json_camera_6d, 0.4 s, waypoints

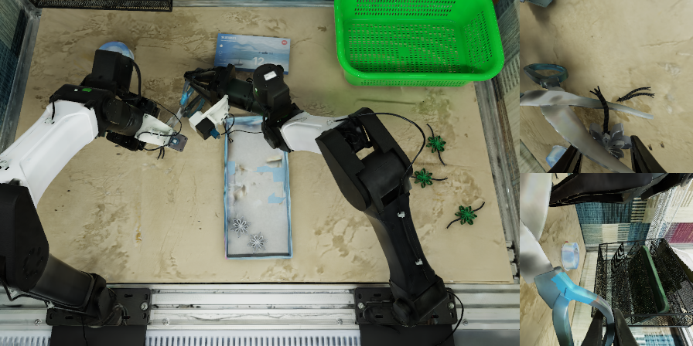R -144 -197 843, -94 -32 11, 1 -35 -94, 8. L -235 -97 857, 15 3 99, -41 91 3, 46. Camera 870, 1 -31 -95
{"right": {"position": [-0.144, -0.197, 0.843], "rotation": [-0.338, 0.880, -0.333, 0.009, -0.351, -0.936], "gripper": 0.008}, "left": {"position": [-0.235, -0.097, 0.857], "rotation": [0.899, 0.411, -0.150, -0.411, 0.911, 0.032], "gripper": 0.046}}

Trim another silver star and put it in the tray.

{"right": {"position": [-0.143, -0.178, 0.896], "rotation": [-0.347, 0.706, -0.617, 0.026, -0.650, -0.759], "gripper": 0.000}, "left": {"position": [-0.242, -0.093, 0.853], "rotation": [0.907, 0.404, -0.117, -0.403, 0.915, 0.035], "gripper": 0.044}}
